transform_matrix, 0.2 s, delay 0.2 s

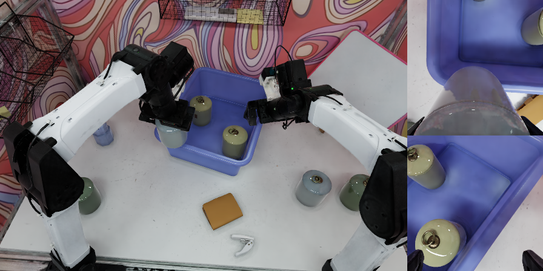R 438 -144 180, 58 28 -77, 35 -93 -7, 93. L 341 113 218, 28 -5 -96, -23 -97 -2, 80. Camera -123 -3 736, 64 4 -77, 6 -100 0
right matrix: 0.736 0.348 0.581 0.438 0.223 -0.934 0.277 -0.144 0.639 -0.075 -0.765 0.180; gripper: 0.093
left matrix: 0.933 -0.231 0.277 0.341 -0.226 -0.973 -0.051 0.113 0.281 -0.015 -0.960 0.218; gripper: 0.080

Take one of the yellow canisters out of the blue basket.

right matrix: 0.605 0.530 0.595 0.484 0.340 -0.847 0.409 -0.078 0.720 -0.045 -0.692 0.190; gripper: 0.094
left matrix: 0.961 -0.140 0.237 0.319 -0.134 -0.990 -0.041 0.173 0.241 0.008 -0.971 0.209; gripper: 0.066
